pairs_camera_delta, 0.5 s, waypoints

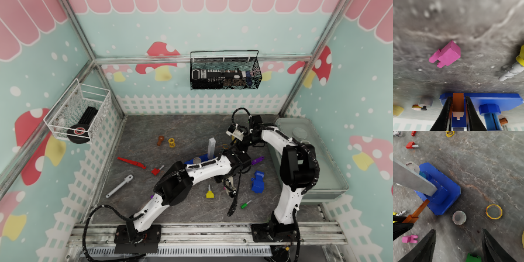R 192 91 927, -68 39 63, 40 -53 75, 59. L 121 234 883, -12 39 91, -92 31 -25, 14. Camera 883, 0 -63 -78

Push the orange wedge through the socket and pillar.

R: position x=+0 y=+0 z=+0 rotation rx=+0.1 ry=+0.0 rz=+0.0 grip=+1 | L: position x=-3 y=-8 z=+6 rotation rx=+0.1 ry=-0.2 rz=-0.3 grip=-13
